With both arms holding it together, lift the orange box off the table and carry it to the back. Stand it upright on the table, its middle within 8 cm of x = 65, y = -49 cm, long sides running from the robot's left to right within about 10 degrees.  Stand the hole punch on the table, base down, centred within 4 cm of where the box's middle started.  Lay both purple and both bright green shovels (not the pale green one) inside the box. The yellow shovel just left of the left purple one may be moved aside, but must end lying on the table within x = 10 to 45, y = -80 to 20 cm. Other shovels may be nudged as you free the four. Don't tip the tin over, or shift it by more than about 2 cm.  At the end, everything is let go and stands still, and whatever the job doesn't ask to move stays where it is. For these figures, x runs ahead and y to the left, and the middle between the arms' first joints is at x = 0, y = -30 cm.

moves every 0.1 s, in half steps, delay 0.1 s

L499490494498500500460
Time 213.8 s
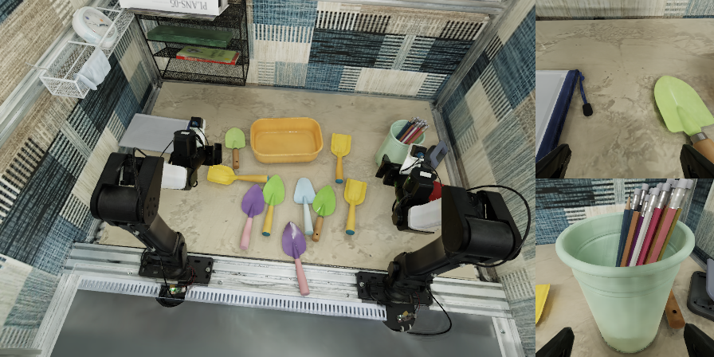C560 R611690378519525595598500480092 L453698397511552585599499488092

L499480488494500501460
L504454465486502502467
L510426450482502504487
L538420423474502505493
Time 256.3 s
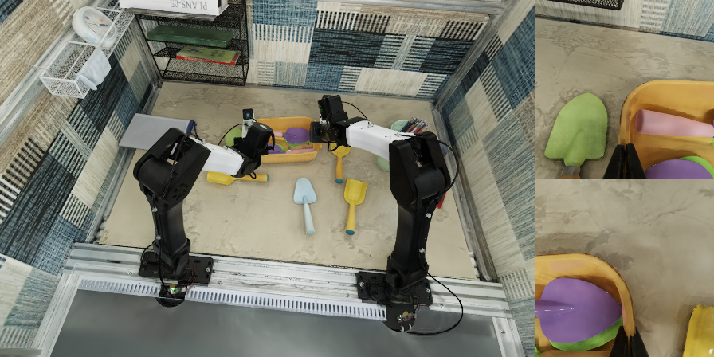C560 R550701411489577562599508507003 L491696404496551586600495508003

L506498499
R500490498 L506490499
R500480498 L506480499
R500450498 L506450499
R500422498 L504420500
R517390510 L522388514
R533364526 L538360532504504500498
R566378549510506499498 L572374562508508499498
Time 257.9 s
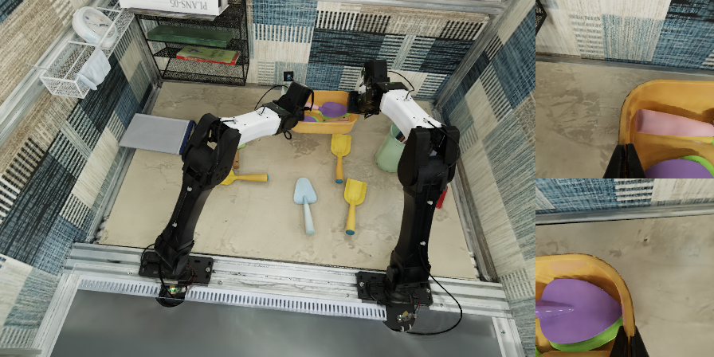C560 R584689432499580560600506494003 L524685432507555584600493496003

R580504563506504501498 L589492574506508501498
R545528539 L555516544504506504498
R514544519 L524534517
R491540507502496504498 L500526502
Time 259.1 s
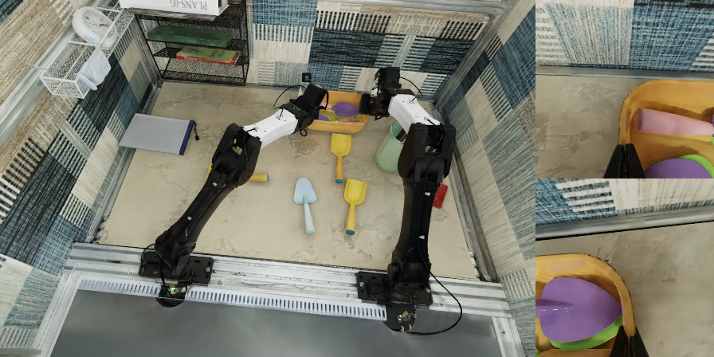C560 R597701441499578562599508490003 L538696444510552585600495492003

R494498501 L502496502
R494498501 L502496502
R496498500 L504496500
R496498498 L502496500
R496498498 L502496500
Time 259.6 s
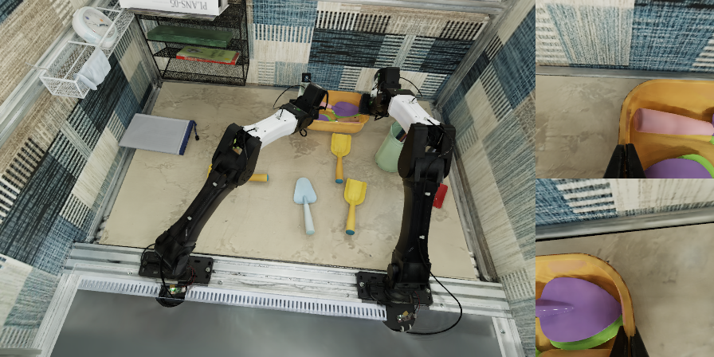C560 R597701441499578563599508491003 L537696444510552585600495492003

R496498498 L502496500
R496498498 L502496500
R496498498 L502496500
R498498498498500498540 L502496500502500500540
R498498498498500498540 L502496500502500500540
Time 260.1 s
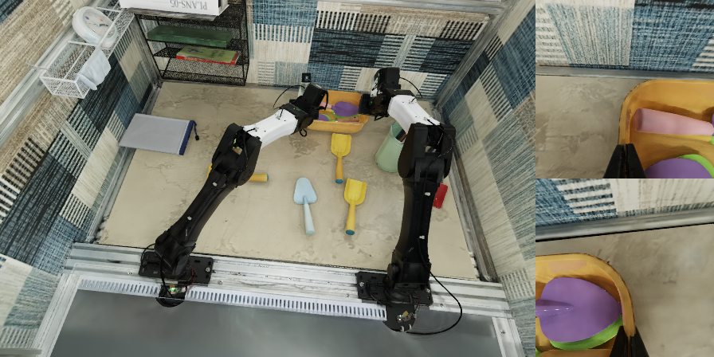C560 R597701441500578563599508490010 L538696444510552585599495491010

R498496498498498502525 L500496500502500500525
R512496501 L494500501
R518494500 L490500503
R516494502 L492496503
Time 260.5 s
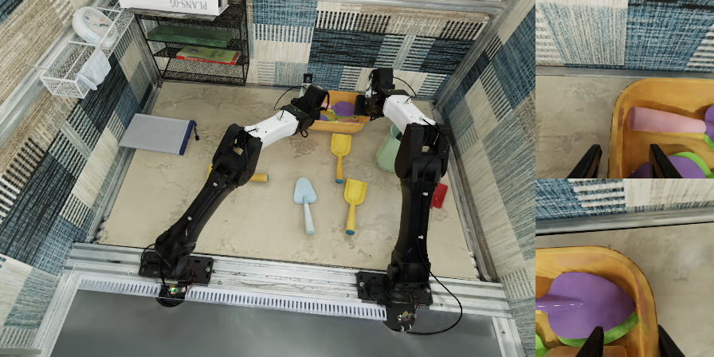C560 R594702441501578562600505492041 L539696443512552585599494490041

R508478503 L492480503
R496464504 L492468503
R492426503 L492432499
R494396497 L489396495
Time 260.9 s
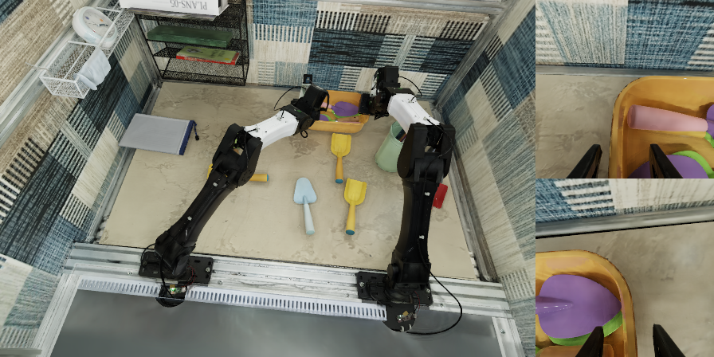C560 R597700441501579561599506490041 L539697443511552584599494490041

R540396483494504503500 L451386473500500500500
R587408468487512506500 L410392448498502500500
R635442452483520506500 L377418425496504502500
R660486441478524504500 L368430435502506498500
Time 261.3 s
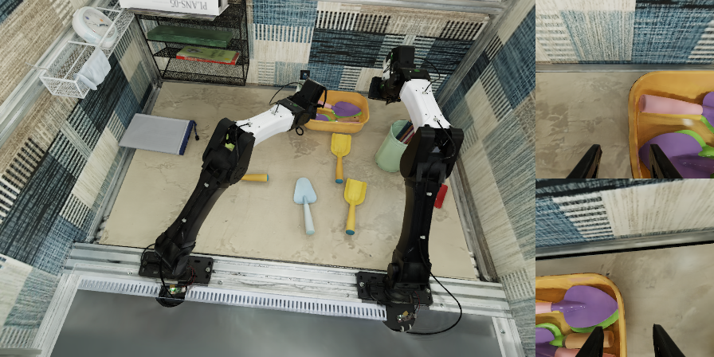C560 R605680441502577564599508487041 L532688435511557581599498488041

R655534428472524505500 L365452445504506496500
R637542428473522507500 L367472443502508498500
R617542418471520507500 L374478438500510498500
R608538407469520510500 L380474435500512498500
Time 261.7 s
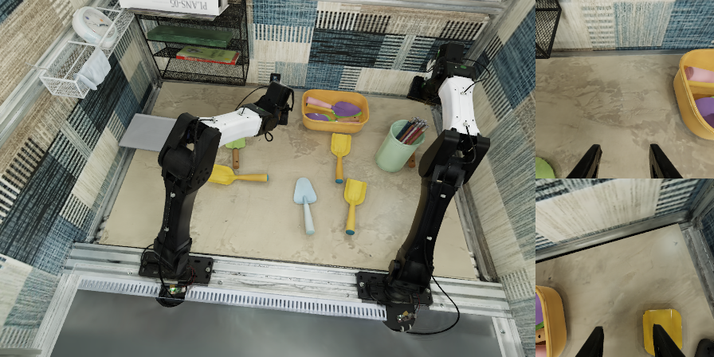C560 R634678431512582556595507469041 L507684423511561579599499487041

R587548383457522513500 L382468435502512498500
R571558365448522518500 L380470435502512498500
R543564364444520518500 L377478431498512500500
R521572365442518521500 L377484429496514500500
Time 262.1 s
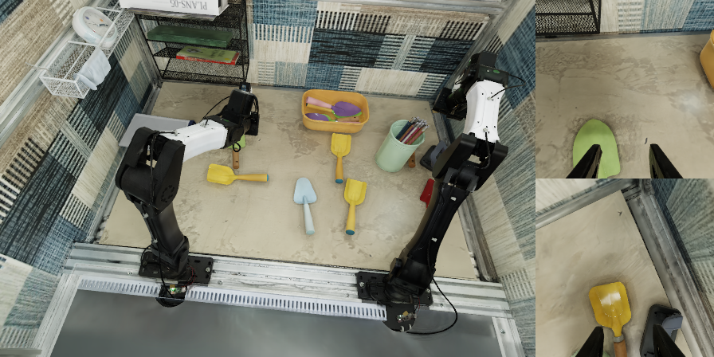C560 R651681414514591539589505456041 L485682410513563577599500484041

R504564393452514518500 L392490434496514502500
R497554418465510512500 L406498434492516503500
R492542449477506509500 L440504448492516503500
R492526467484504504500 L463510460492514503500
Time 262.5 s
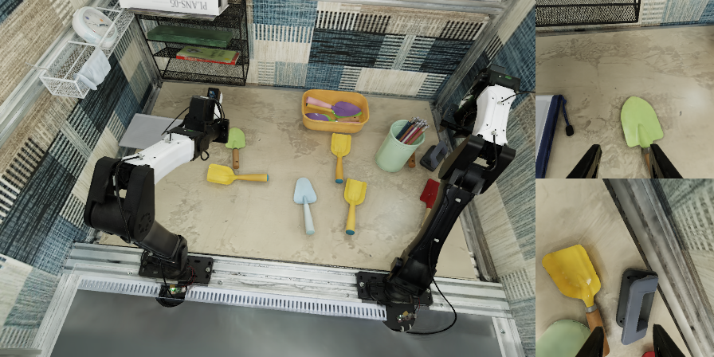C560 R654690399508598519586502449041 L465679401514563577598500482041

R499490490 L487512473492512501500
R499484494 L498512482492508501500
R499484494 L499506490494504499500
R499484494 L497504492
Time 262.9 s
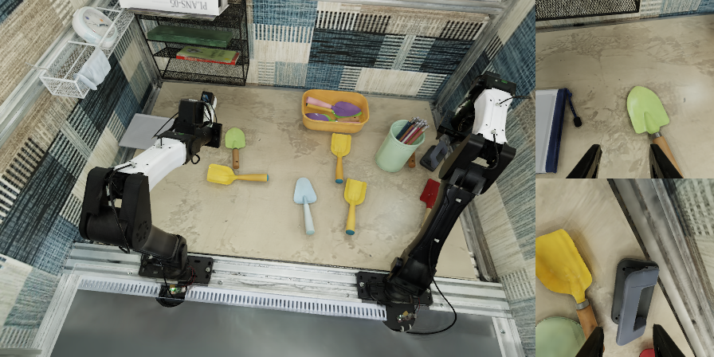C560 R653693397507599514586501449041 L462680398517565575597501477041

R497484494 L497502492
R498484496 L495502494
R498486496 L495500494
R498486498 L498498496
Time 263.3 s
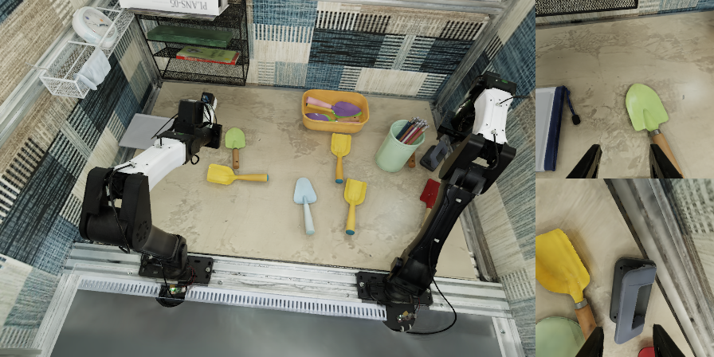C560 R653692396508599514585500448041 L462681397517566573597500477041

R498490500
hold
hold
hold
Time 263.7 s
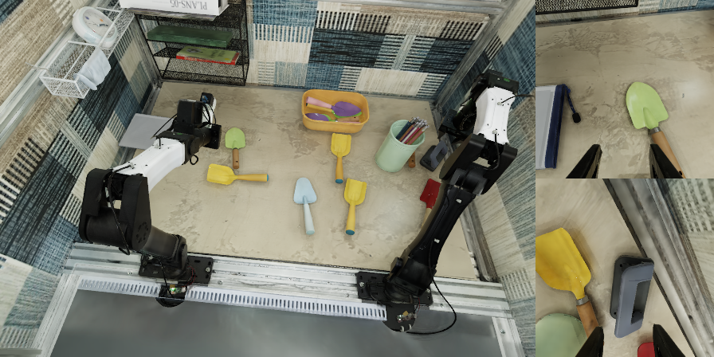C560 R653690396509599514585500448041 L462681397517566573597500477041

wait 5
R500504500
R500504500
R502514498500504502540
R502524496498510502540
R503554492498518502521
R507574491498526502500
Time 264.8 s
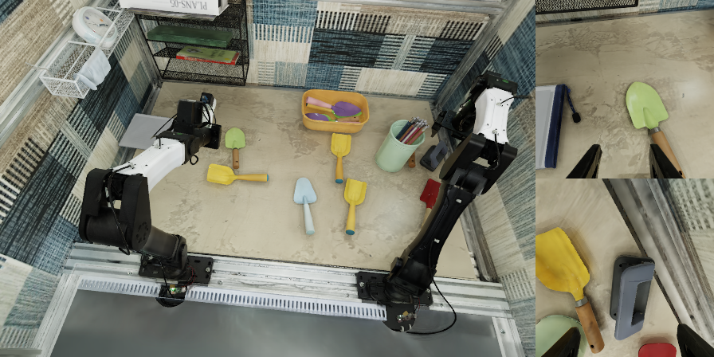C560 R653693396508599513584500446081 L462681397517566573597500477041

R507580495502522500500
R513574507506514497500
R514558513509508495500
R516542516511504493500
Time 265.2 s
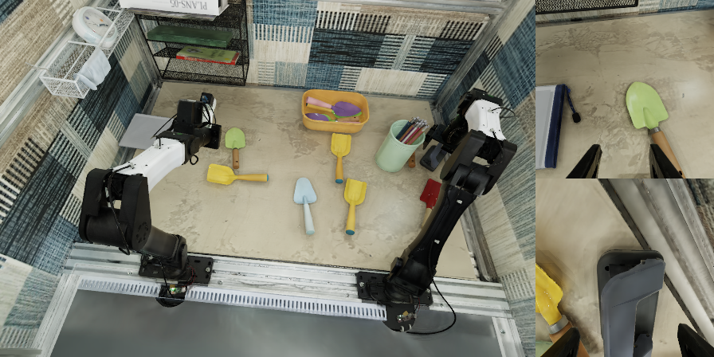C560 R652707392506600508579500439081 L462681397517566573597500477041

R514534515509502493500
R511530511507502495500
R509516509506502495500
R507510505
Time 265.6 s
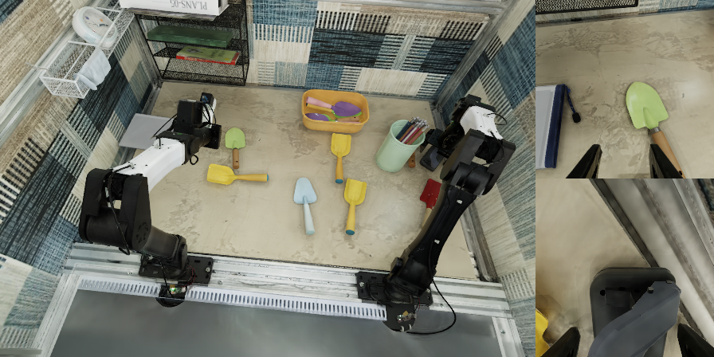C560 R653713394508599511579500438081 L462681397517566573597500477041

R504508502
R504508498
R502508496
R502506496
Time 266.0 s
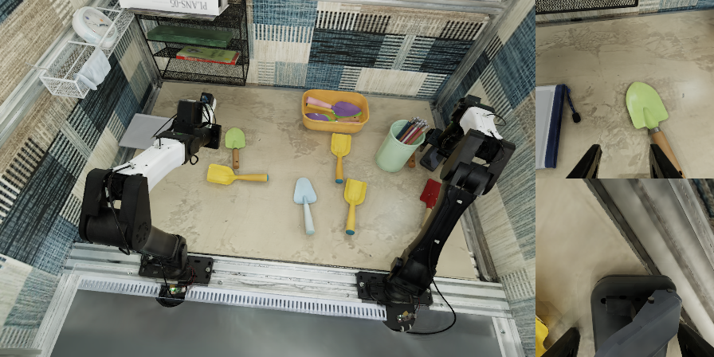C560 R654713395509599512578501438081 L462681397517566573597500477041

R502502498
hold
hold
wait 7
R500502498500500500460
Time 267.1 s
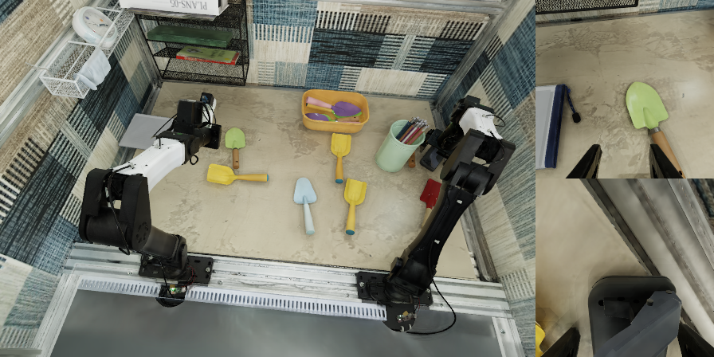C560 R654713395509599512578500438081 L462681397517566573597500477041

R500502498500500500460
R500502498500500502460
R498502498500500502460
R498502498500500502460
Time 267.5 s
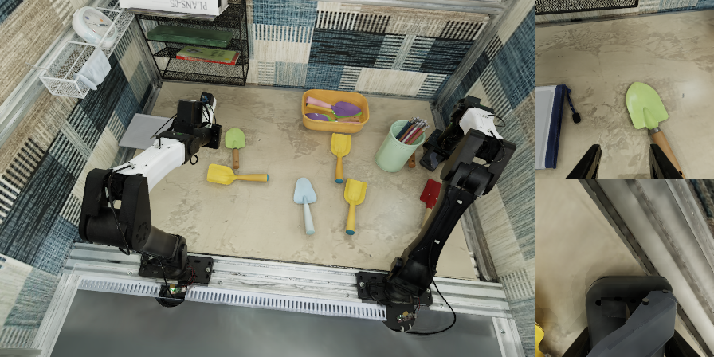C560 R654713394510599512578500437057 L462681397517566573597500477041

R498502498500500502460
R498490500
R498476502
R501438506
R502402514
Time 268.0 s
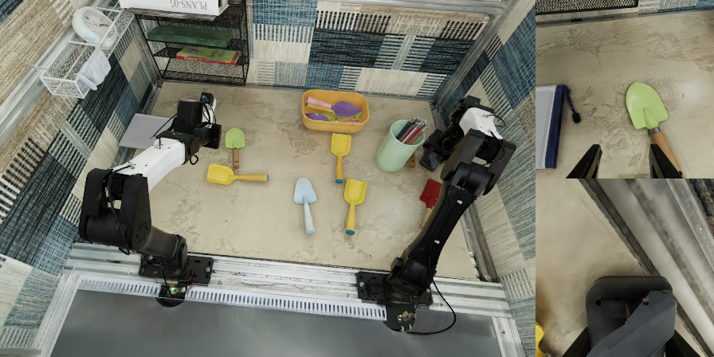C560 R654713394509599511578500437057 L462681397517566573597500477042

R501380562517494490490
R493388593526488483490
R474430622532480478490
R456466644535474474490
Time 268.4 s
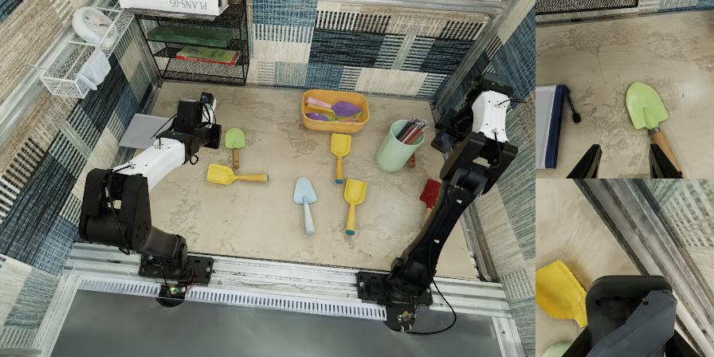C560 R656692403515596523579502439057 L462681397517566573597500477042

R426484645535468474490
R412476647539466471490
R391462623536464478490
R375452601530464482490
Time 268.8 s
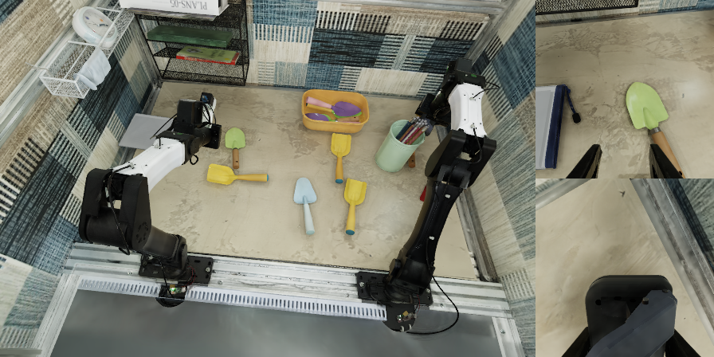C560 R642691421518591537588502453057 L462681397517566573597500477042

R361448572521462488490
R353440553517460490490
R349438535517460492490
R345436522519460494490
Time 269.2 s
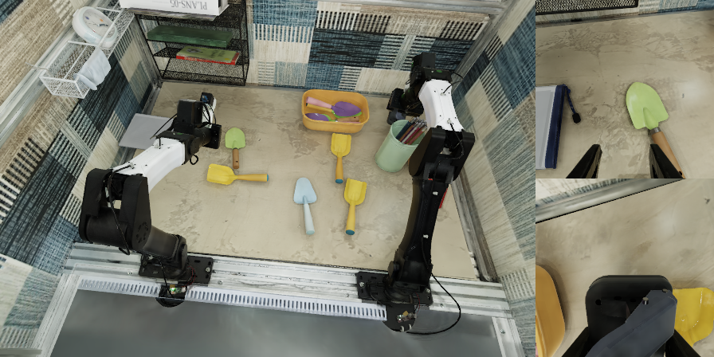C560 R618691429511590542596501472057 L462681397517566573597500477042

R342436506517460494490
R341430504520460496490
R341432500518460498490
R342442492514462498490
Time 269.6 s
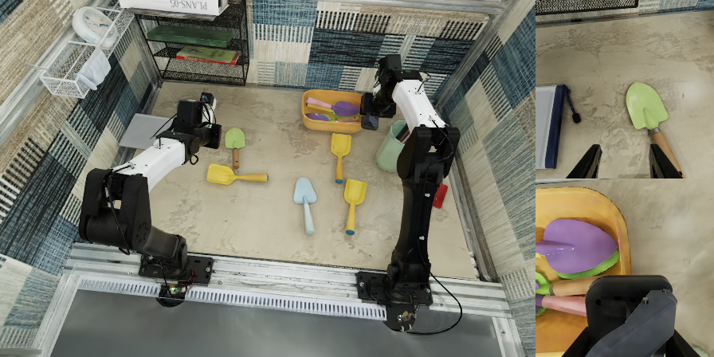C560 R593692425504592540600499492057 L462681397517566573597500477042

R343454480510462499490
R343466468506462499490
R344470459504462500490
R344470459502462502490
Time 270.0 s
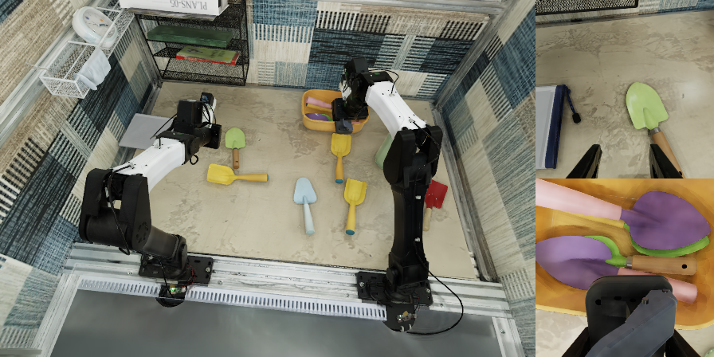C560 R568693419496593536599499513057 L462681397517566573597500477042

R344468459502462502490
R344472459502462502490
R343482462500464502490
R339504462494464501490
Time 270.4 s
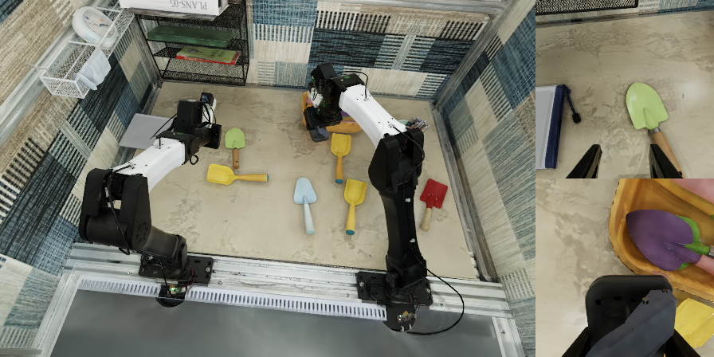C560 R544691410491594532595499532057 L462681397517566573597500477042

R371556466488474499490
R408596470486482498490
R455602477483492494490
R482588498487498495490
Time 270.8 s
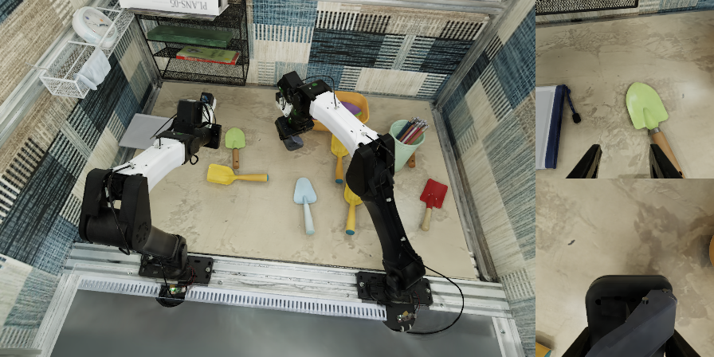C560 R523698403487596524589501546057 L462681397517566573597500477042

R487564514
R488544517500500502490
R484526520502500502490
R484530520498500500490
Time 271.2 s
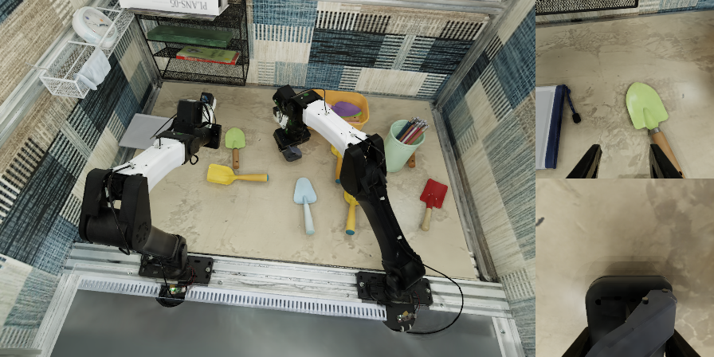C560 R524709401491598517589500546057 L462681397517566573597500477042

R486526516
R491518507
R496506498
R493498505
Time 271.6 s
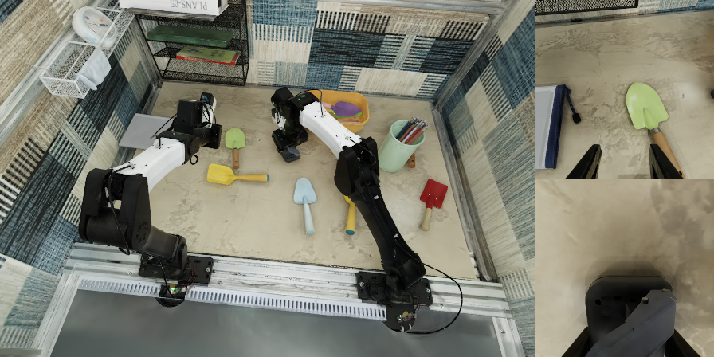C560 R523713402492599515589500546057 L462681397517566573597500477042

R489496507
R489496509
R489500509
R491504505
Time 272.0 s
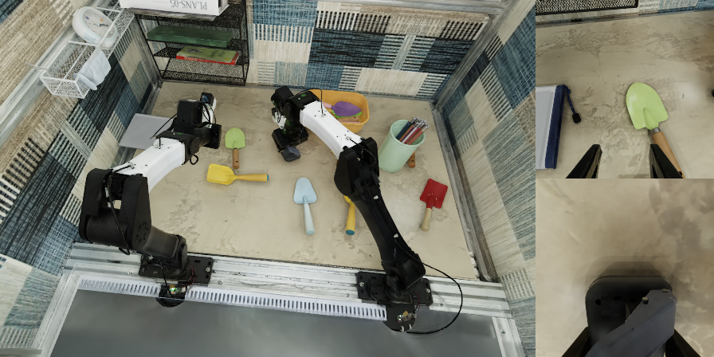C560 R523712403492598516589500546057 L462681397517566573597500477042

R494506501
R498506498
hold
hold
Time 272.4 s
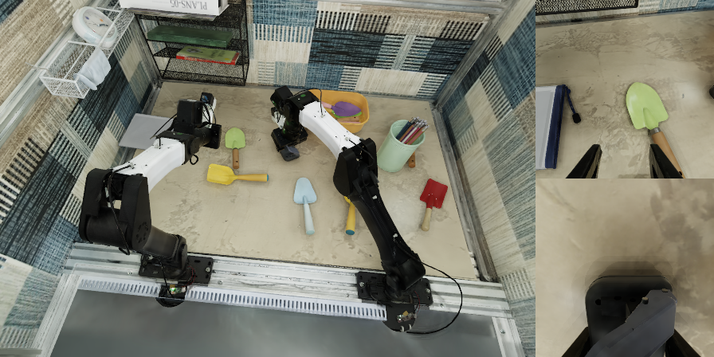C560 R522713404491598516589501546057 L462681397517566573597500477042

hold
R500500498500500500532
R500500500500500500532
R500502498500500500526
hold
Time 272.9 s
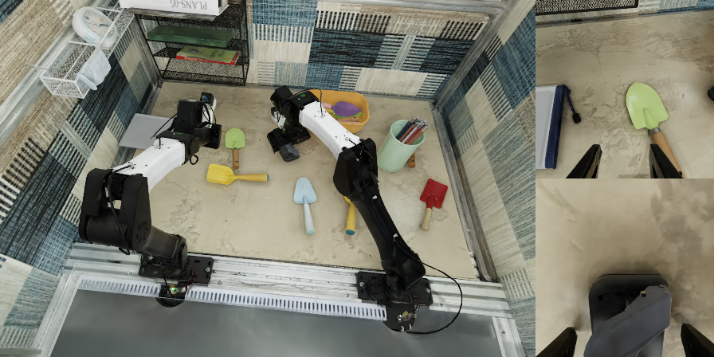C560 R522712404491598516589501546087 L462681397517566573597500477042

hold
hold
R500480500504500502500
R500466502506500503500
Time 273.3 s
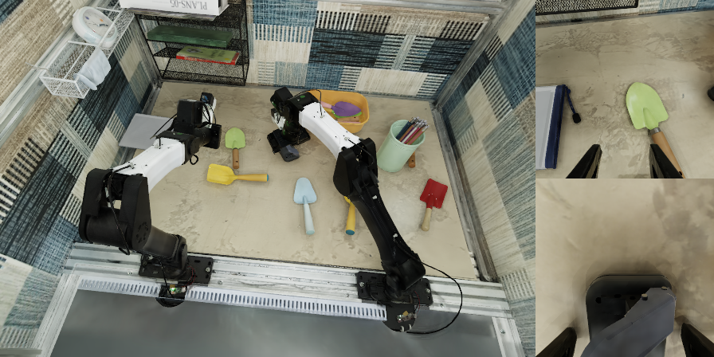C560 R522714403491598516589501546087 L462681397517566573597500477042

R500428502513500507500
R499390506521500512500
R518356498530504515500
R538336494534510518500
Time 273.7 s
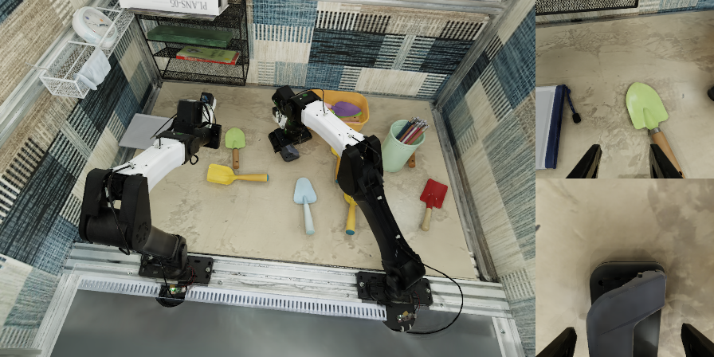C560 R523708402490598518589501546087 L462681397517566573597500477042

R574362477532522514500
R602396474527532511500
R625432468521540506500
R631450469520546502500
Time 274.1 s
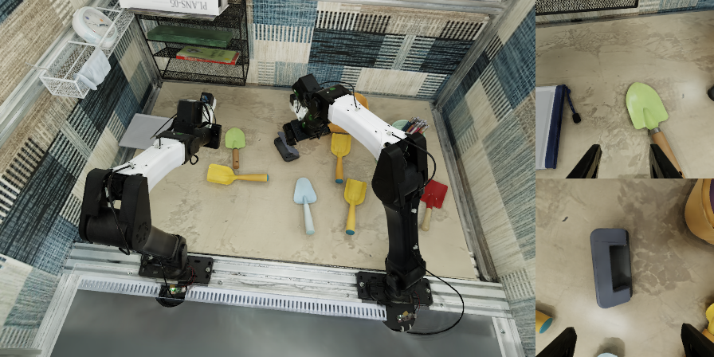C560 R535689393485595529593503538087 L462681397517566573597500477042

R620454472520544500500
R608450474520540500500
R579454487518530500500
R558464493514522498500
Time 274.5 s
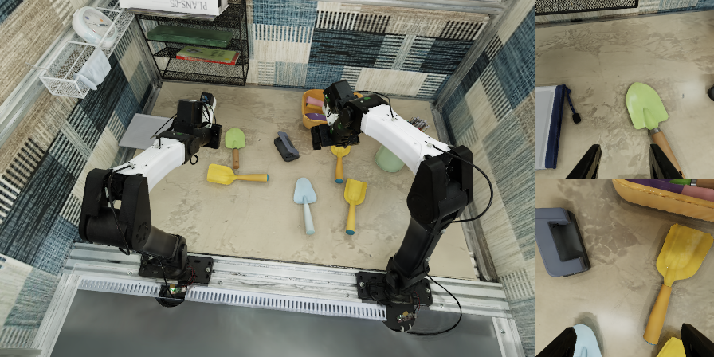C560 R554683386492593536598502518087 L462681397517566573597500477042

R532478502510514497500
R517490504508508497500
R513492507506504497500
R511492507506504497500
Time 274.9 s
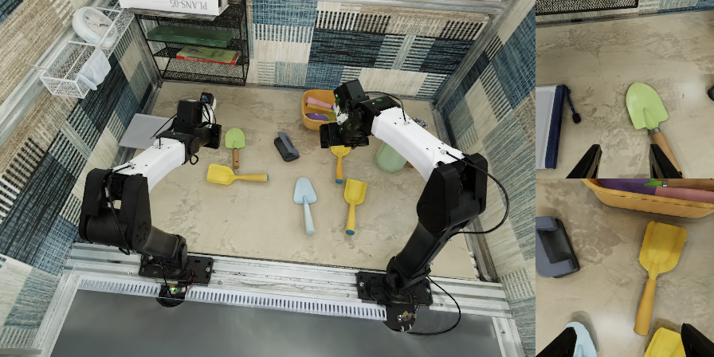C560 R559681385494592539599502512087 L462681397517566573597500477042

R511488507508504497500
R509488507508502497500
R509488505506502497500
R507490505
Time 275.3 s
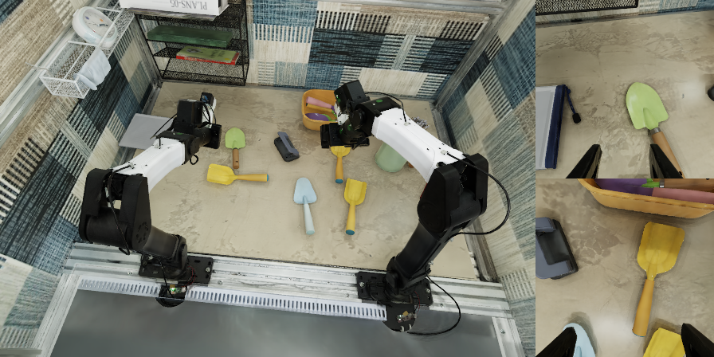C560 R559681385495591540599501511087 L462681397517566573597500477042

R504494504
R500496504
R498496502
R498496502
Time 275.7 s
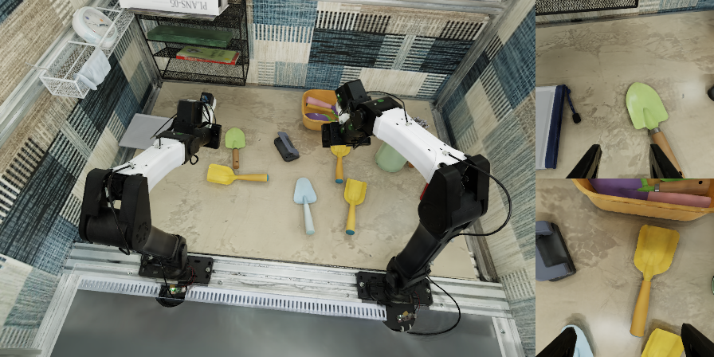C560 R560680385496591541600500510087 L462681397517566573597500477042

R498496502
R498498502
R498496502
R498498502
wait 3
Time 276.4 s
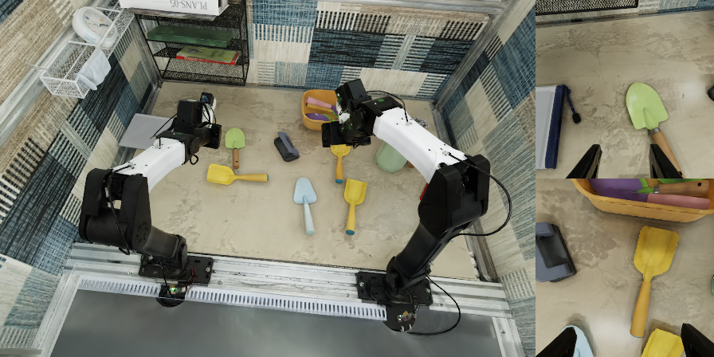C560 R560679385496591541600500510087 L462681397517566573597500477042

hold
hold
hold
hold
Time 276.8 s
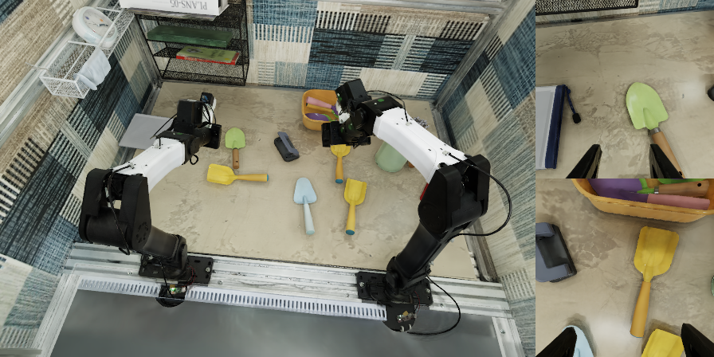C560 R560679386496591542600500510087 L462681397517566573597500477042

hold
hold
hold
hold
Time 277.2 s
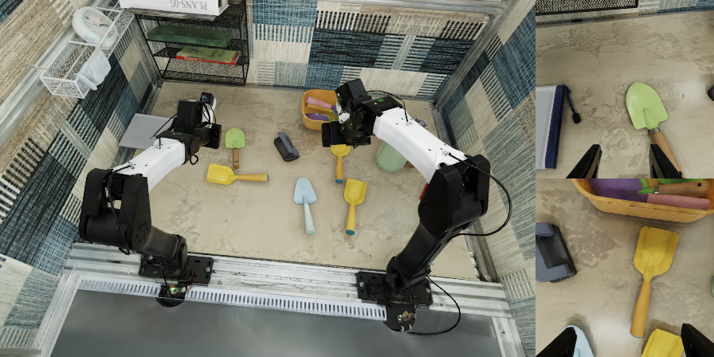C560 R560679386496591542600500510087 L462681397517566573597500477042

hold
hold
hold
hold
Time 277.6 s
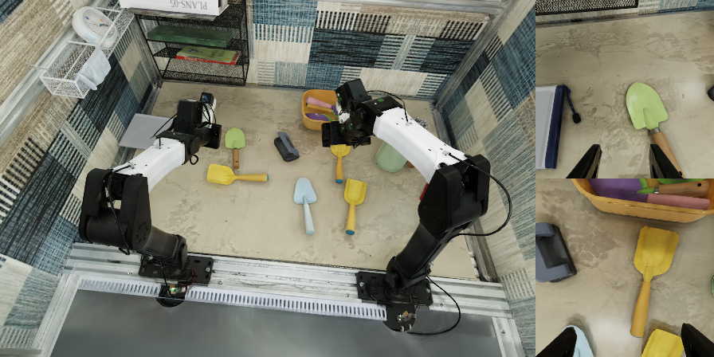C560 R560679386496591542600500510087 L462681397517566573597500477042

done
